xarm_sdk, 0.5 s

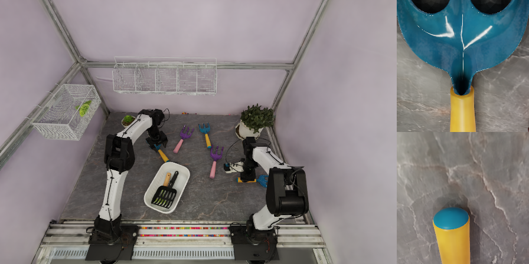R 261 -300 57, -2 -1 -100, 99 -10 -2, 55. L 428 159 55, -12 -12 -99, 59 -81 3, 51. Camera -120 -46 889, 63 -2 -78, 0 -100 2
right.set_servo_cartesian([260.7, -300.2, 56.7, -179.1, 0.5, 84.2])
right.set_gripper_position(510)
left.set_servo_cartesian([428.1, 159.3, 55.5, 178.4, 9.4, 35.9])
left.set_gripper_position(480)

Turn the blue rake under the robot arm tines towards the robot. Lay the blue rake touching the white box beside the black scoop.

right.set_servo_cartesian([256.9, -332.1, 23.1, -179.4, 0.3, 82.8])
right.set_gripper_position(520)
left.set_servo_cartesian([419.5, 155.5, 21.4, 180.2, 10.4, 36.3])
left.set_gripper_position(486)
